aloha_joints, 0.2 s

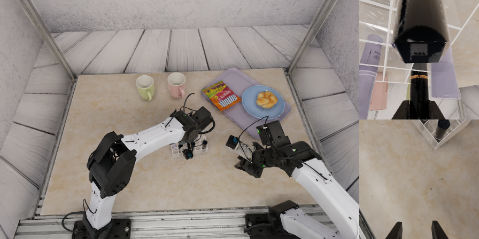R joints 18 57 45 -56 -19 -38, 189 -188 136, 24 41 -88, 86 -51 -1, 32. L joints -50 118 92 -56 -38 105, 350 49 106, 55 29 -78, -47 88 0, 19. Camera -83 26 873, 53 -1 -85, -3 -100 -1
[-0.877, 2.051, 1.609, -0.976, -0.656, 1.826, 0.21, 0.316, 0.998, 0.786, -0.978, -0.329, -0.663, 0.34]

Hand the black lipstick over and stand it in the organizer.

[-0.877, 2.048, 1.607, -0.980, -0.645, 1.826, 0.10, 0.316, 0.998, 0.786, -0.978, -0.329, -0.663, 0.35]
